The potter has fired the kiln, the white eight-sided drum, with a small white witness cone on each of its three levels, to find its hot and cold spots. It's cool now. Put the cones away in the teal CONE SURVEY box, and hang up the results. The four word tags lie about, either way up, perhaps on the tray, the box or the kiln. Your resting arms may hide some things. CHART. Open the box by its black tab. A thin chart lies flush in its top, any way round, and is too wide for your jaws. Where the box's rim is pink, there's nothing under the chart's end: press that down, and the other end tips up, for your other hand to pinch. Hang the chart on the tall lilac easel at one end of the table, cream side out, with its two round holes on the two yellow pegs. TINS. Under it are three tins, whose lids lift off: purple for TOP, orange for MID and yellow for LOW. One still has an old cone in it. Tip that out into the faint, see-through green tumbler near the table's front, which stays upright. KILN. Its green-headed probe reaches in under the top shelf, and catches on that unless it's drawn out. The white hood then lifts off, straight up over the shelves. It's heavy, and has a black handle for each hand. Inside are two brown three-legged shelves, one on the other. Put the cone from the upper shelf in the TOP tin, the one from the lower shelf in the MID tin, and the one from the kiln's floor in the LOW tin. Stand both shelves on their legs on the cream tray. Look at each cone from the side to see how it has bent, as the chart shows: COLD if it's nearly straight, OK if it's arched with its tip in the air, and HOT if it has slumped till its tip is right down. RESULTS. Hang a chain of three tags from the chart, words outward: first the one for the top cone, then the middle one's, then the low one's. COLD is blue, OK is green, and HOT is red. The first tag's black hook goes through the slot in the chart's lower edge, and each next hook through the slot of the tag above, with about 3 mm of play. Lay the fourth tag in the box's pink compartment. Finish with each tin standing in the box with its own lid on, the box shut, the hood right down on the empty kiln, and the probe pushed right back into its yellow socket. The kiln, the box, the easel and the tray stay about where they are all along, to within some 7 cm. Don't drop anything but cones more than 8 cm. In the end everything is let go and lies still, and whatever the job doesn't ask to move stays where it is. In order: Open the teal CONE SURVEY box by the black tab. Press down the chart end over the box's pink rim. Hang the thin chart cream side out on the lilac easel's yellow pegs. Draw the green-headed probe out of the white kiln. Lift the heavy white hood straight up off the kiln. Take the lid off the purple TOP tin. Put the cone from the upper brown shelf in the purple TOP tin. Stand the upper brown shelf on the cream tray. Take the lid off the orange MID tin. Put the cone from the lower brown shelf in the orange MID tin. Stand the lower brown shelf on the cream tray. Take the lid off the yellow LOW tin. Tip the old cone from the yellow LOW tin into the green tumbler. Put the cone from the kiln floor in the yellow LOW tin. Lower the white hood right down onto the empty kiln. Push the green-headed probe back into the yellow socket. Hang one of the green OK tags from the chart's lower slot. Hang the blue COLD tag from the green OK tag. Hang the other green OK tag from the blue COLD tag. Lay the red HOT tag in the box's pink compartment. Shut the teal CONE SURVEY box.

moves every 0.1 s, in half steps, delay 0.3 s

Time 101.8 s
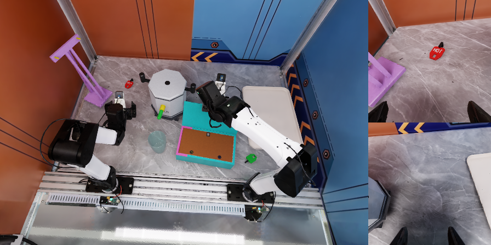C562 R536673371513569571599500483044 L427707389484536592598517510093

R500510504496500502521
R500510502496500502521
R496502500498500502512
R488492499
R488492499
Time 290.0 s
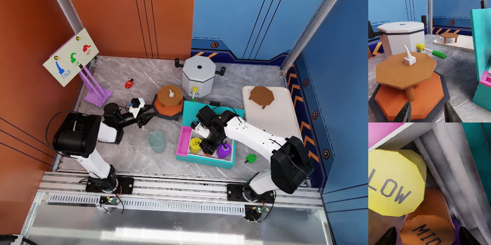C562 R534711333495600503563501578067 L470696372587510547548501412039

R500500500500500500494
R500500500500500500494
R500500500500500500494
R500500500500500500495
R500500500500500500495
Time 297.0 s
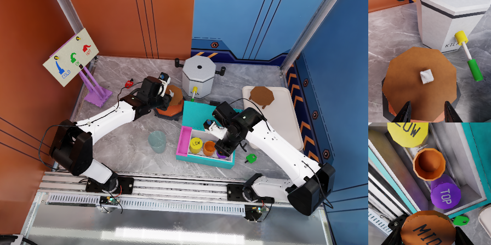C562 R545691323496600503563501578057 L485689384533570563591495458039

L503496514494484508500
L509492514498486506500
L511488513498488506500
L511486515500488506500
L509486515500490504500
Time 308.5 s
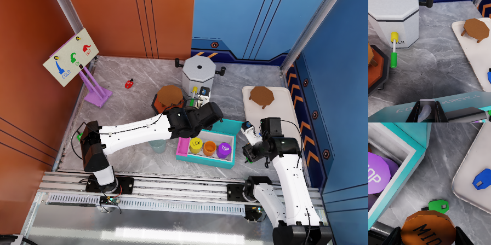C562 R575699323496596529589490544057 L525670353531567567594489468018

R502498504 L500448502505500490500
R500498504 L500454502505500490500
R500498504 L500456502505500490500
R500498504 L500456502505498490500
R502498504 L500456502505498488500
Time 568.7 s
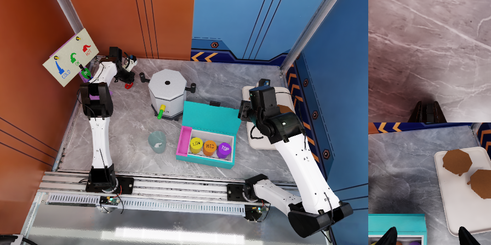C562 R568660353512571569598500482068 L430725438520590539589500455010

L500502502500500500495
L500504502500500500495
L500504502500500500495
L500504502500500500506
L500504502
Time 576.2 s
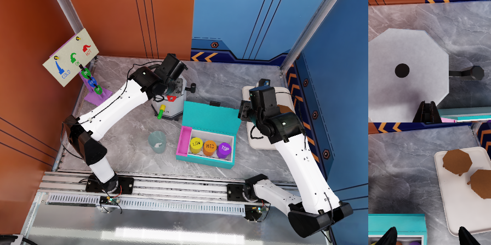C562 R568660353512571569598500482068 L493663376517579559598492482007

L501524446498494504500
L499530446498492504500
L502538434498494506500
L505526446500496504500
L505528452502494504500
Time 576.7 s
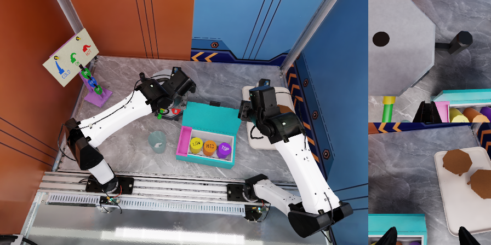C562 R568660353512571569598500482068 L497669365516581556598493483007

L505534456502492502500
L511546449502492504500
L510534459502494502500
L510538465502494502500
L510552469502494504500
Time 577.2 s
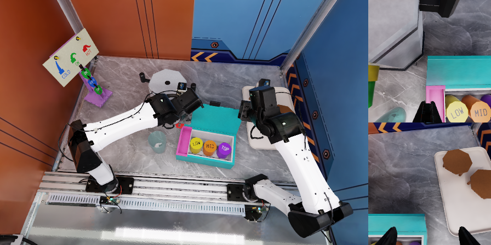C562 R568660353512571569598500482068 L503678352514584552598495481007

L508566465500496508500
L510564467501498510500
L505558480501496510500
L496550492502494508500
L490546497504494508500
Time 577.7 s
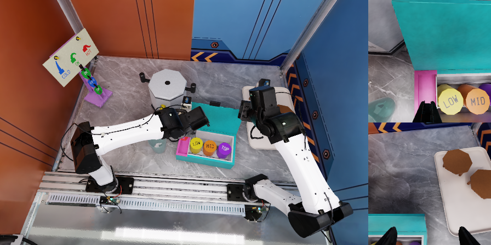C562 R568660353512571569598500482068 L507687343514586550598496480007

L488542497505496510500
L490536497505498510500
L490534499505498510500
L486532499505498510500
L486532499505498510500
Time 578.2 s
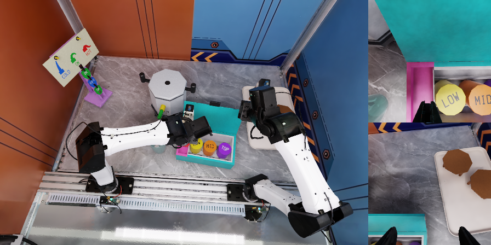C562 R568660353512571569598500482068 L509693341512586549598496482007

L486532499505498510500
L486528499505498510500
L484524501505498510500
L482518503505498510500
L482516503505498510500
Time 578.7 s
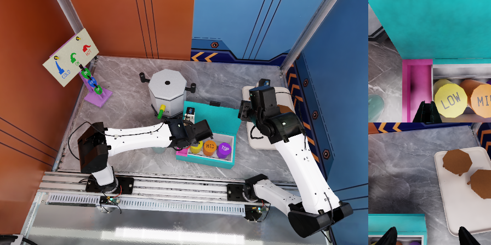C562 R568660353512571569598500482068 L509697340512586549598497482007

L482516503505498510500
L480516503505498510500
L484514503502498508500
L490508501502500506500
L496502500
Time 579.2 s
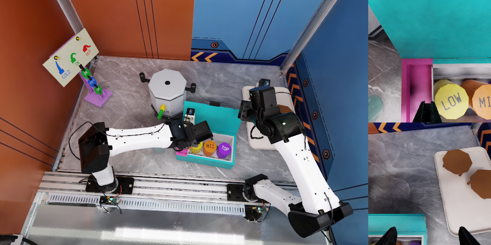C562 R568660353512571569598500482068 L508698340510586550598499482007

hold
hold
hold
hold
L500496508512500497500
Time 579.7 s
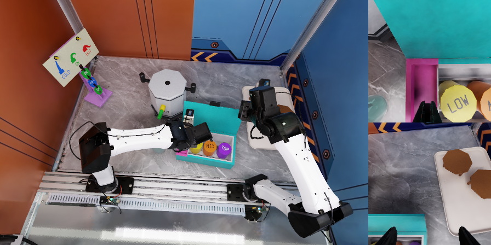C562 R568660353512571569598500482068 L507699340508586551598501482007

L503490516522498495500
L505488516522498493500
L507478516523498489500
L507474516527500486500
L503478510525500486500
L504478508521502487500
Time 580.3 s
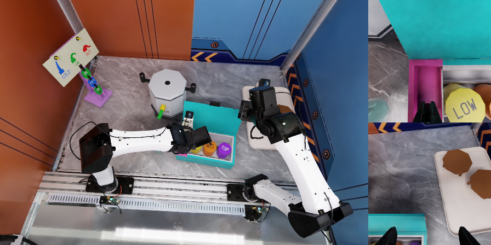C562 R568660353512571569598500482068 L506702342507581558598504483007

L509472510515500487500
L506480508511500489500
L502486508508500494500
L502492504506500494500
L500490504
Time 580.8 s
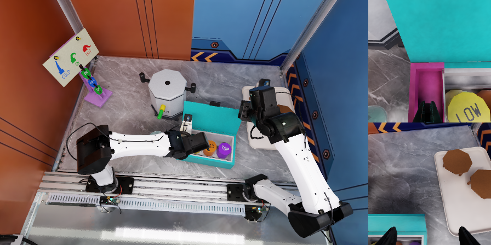C562 R568660353512571569598500482068 L506702342509576565598503483007

L498490502
L498486502
L498486502
L498486502
L498486504
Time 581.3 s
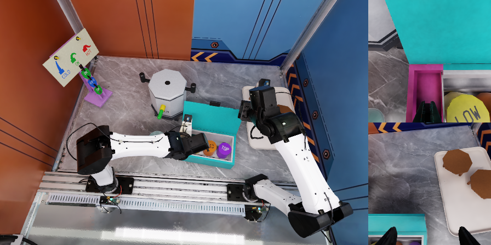C562 R568660353512571569598500482068 L506703342510575566598502483007

L498486502
L498486502
L498488502
L498494502
hold
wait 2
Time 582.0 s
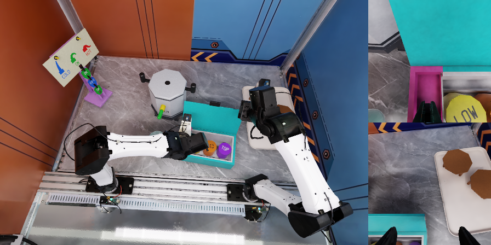C562 R568660353512571569598500482068 L506701342511573567598500483007

L502508496496502502500
L502512494
L502516492494500500500
L501520490492500500500
L501524490492500500500
L501526488492500500500
L501524488492500500500
L503522488492500500500
L503522488492500500500
L503522490492500500500
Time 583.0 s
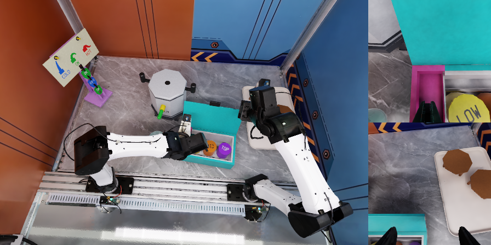C562 R568660353512571569598500482068 L505702342511574567598502482007

L503522490492500500500
L503522490492500500500
L501522490492502500500
L502520492494502502500
L500518494494502502500
L498512498
hold
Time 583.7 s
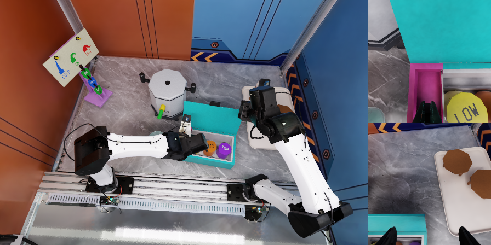C562 R568660353512571569598500482068 L506704341512575565598500482007

L498492504
L500492502
L500492502
L500492502
L498492504
L500492502
L500494502
L500494502
L500494502
L500500500494500502500
L498506496488500505500
L498510494484502505500
L498516498480500505500
L500522498476500505500
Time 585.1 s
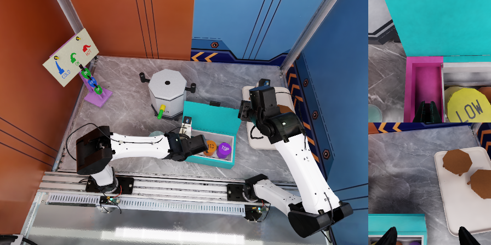C562 R568660353512571569598500482068 L506705340511577562598501481007

L500522502476500505500
L502522506478500507500
L502520506484500505500
L502516502490502505500
L500514500492502504500
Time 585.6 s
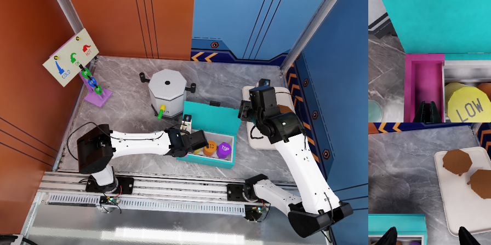C562 R568660353512571569598500482068 L506706340510584554598500482007

L500512500494502504500
L500512500494500504500
L500512500494500504500
L500510500496500502514
L500506500498500502508
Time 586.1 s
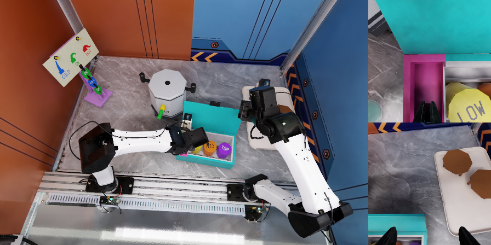C562 R568660353512571569598500482068 L506707340509585551598501482007

hold
L508500500
L510498501
L510498501
L508496502
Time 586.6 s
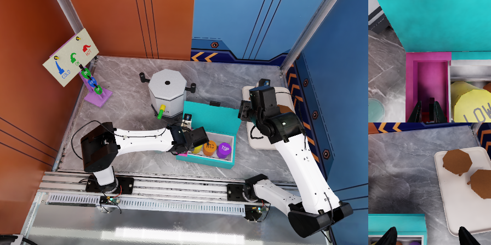C562 R568660353512571569598500482068 L505709340506586550598503482015

L508496502
L508496502
L508496502
L506496500
hold
hold
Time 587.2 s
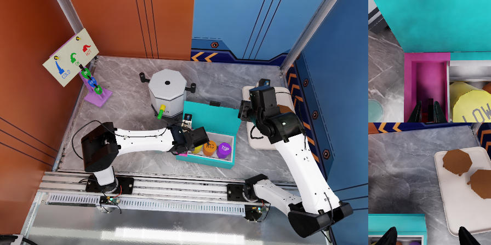C562 R568660353512571569598500482068 L505709341507586550598503482015

hold
L490476497498500502500
L482450495496500508500
L484426495496500506500
L484412493
L459414492496506504500
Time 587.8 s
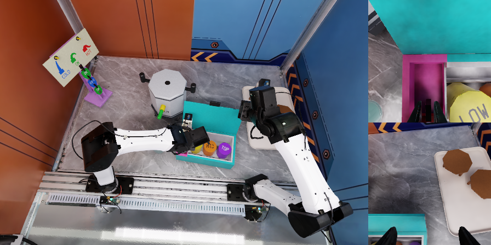C562 R568660353512571569598500482068 L506705341507586550598502482015

L435418492494510506500
L435440492494510506500
L428452496494510506500
L420462497492510508500
L410466497492510508500
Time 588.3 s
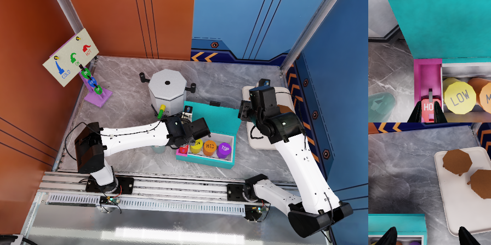C562 R568660353512571569598500482068 L503691341509587549598501480015

R472500504500504502500 L398470496492508508500
R444500505498506504500 L393478492492508508500
R424500509498510504500 L395482490495508510500
R424494510502512504500 L401486490496506508500
R432490510504512502500 L409488489496504508500
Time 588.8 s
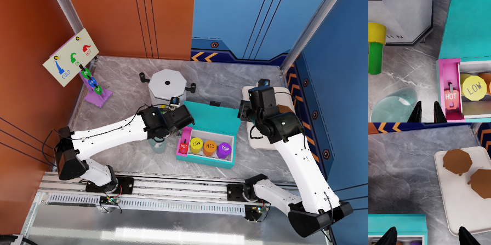C562 R564661353511572569599501484068 L489682343511588547597500478015

R436486510506510500500 L415490491498502506500
R452486509506510500500 L431496492498502506500
R464492508506508498500 L437498492498502506500
R476498507504508496500 L443500491498500506500
R478498507504508496500 L445502491
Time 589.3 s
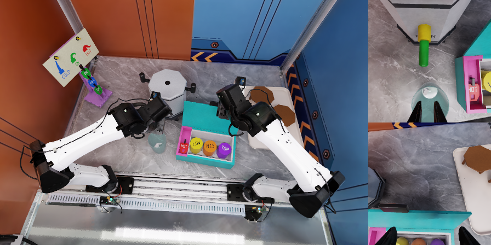C562 R545661356509573568599502485068 L473676344511587548598500479015

R479498509504506496500 L451502491498500504500
R484498507504506496500 L457504491
R488494507504504496500 L465506490498500504500
R490492507506504496500 L469508490
R488490507506504496500 L471510490
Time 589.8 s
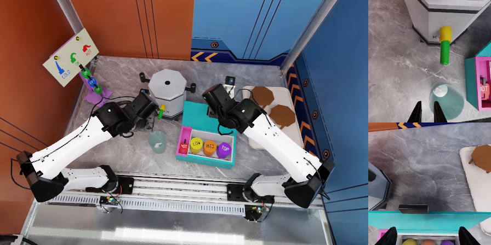C562 R539663358510573568599501483068 L465673345510586550598500481015

R488492507506504496500 L469510492498500504500
R488492507504504498500 L471508490
R494492506504504498500 L477508489
R498488504504504498500 L483510491
R500488502506504498500 L487512491
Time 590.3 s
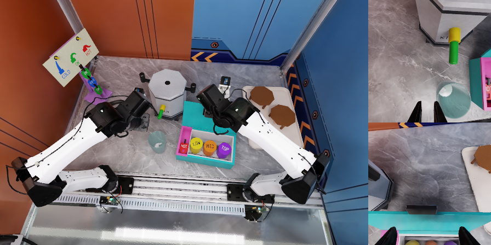C562 R536664358511573568599500483068 L461672345509586551598500483015

R502488502506502498500 L489514491
R502490502504502496500 L489514491
R504490502504502496500 L489512491
R502492502 L492510492
R502496500 L496504496
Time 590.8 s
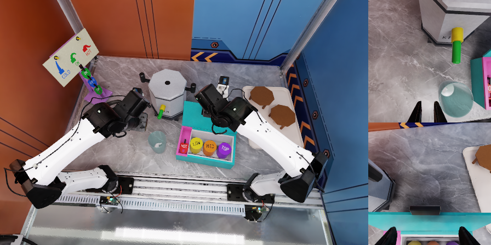C562 R536664359512572569598501483068 L460672345509586550598501482015

L498504498
hold
hold
hold
hold
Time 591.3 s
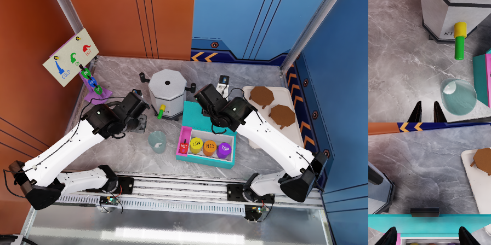C562 R536663359513571570598500482068 L459673344508587549598501481015

hold
R492508504502500502500
R482516507
R483528521
R490536531502498502500
R498538532
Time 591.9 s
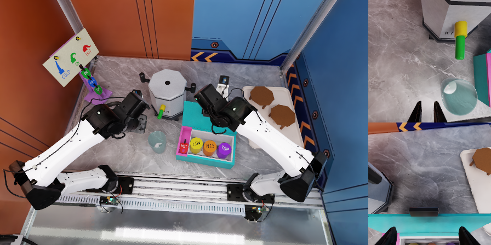C562 R535663359513571570598500482068 L459673344508587549598501481015

R502536530
R502532526
R499532520
R499532516
R497528512496496502500
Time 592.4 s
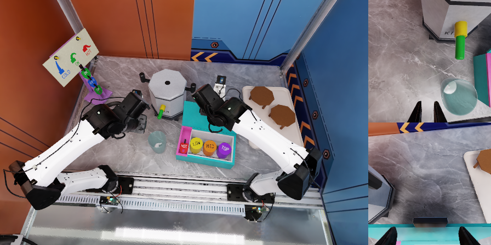C562 R535667363513569571598500481068 L459673344508587549598501481015

R499530510494496500500
R501532510494498500500
R504534508494498500500
R502530506494498500500
R500526502494496500500
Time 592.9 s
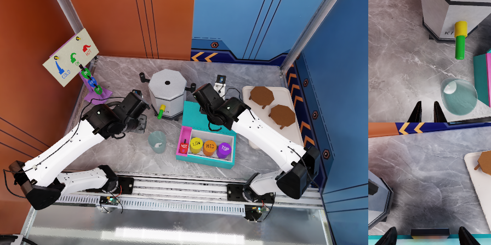C562 R535669366514569571598500481068 L459673344508587549598501481015

R498522502494496502500
R498520502494496502500
R498520500494496502495
R498520500496496502495
R498518500496496502495
R498512500498498502495
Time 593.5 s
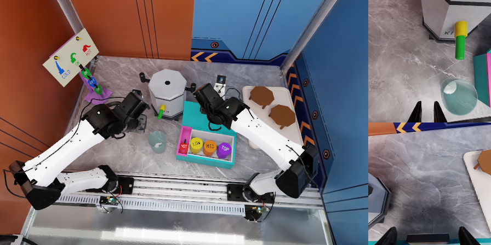C562 R536671366514570570598499481065 L459673344508587549598501481015

R498502500500498502495
R500500498500498500495
R502500498500500500495
R502500498498500500495
R504500496498500498495
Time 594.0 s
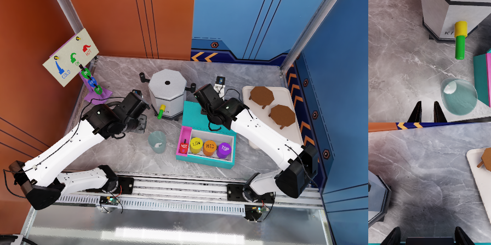C562 R535673367513570570598500482057 L459673344508587549598501481015

R504500496498500498495
R504500496498500498495
R504500496498500498495
R502500496500500498495
R502500496500500498495
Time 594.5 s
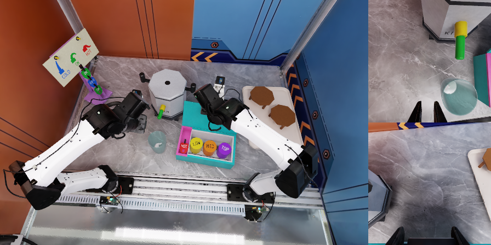C562 R535673367512571570598500482049 L459673344508587549598501481015

R500500496500500500495
R500500498500500500495
R500500498500500500495
R500500498500500500495
R500500498500500500508
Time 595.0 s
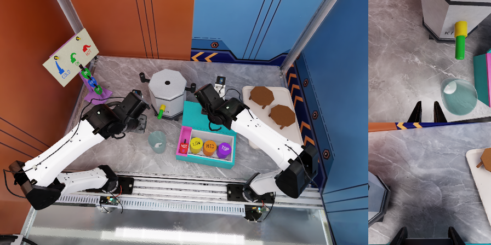C562 R536673367513571570598499482044 L459673344508587549598501481015

hold
hold
hold
R504496474496504500500
R507490447492506498500
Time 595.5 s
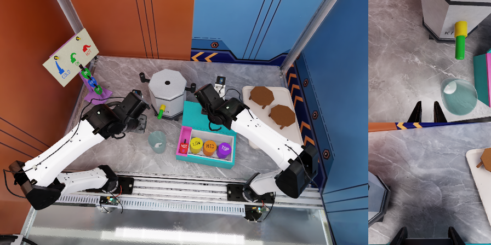C562 R536673367513571570598499482044 L459673344508587549598501481015

R503488422490508499500
R502488404488508499500
R505494424490510499500
R503502424490510501500
R501506420490510501500
R504508430492510500500
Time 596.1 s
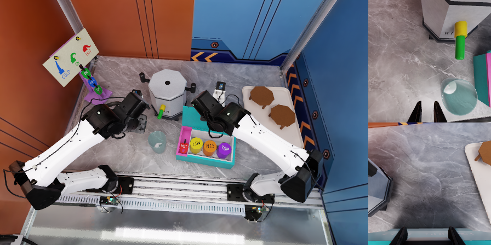C562 R533670354512572568598500482044 L459673344508587549598501481015

R500516426492510502500
R498522426492510504500
R498520436494510504500
R494528436494510504500
R490534434496510506500
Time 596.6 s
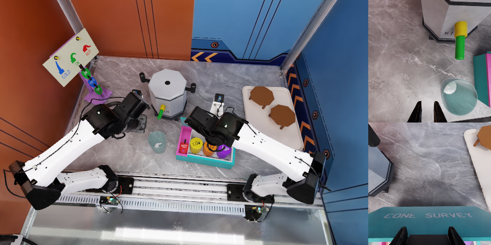C562 R531672341512575565598500481044 L459673344508587549598501481015

R491532442496508506500
R491540444496506506500
R489546443494504504500
R489546447492504504500
R483556449492502504500
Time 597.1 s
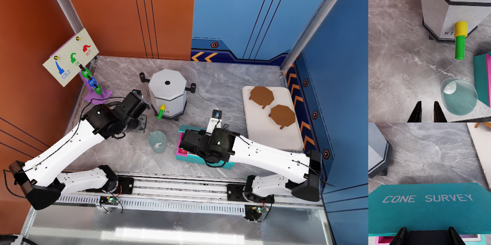C562 R529678330512577563598502480044 L459673344508587549598501481015

R479564449490502507500
R479564453490502507500
R477572457488502507500
R478574461488504507500
R480570465488504505500
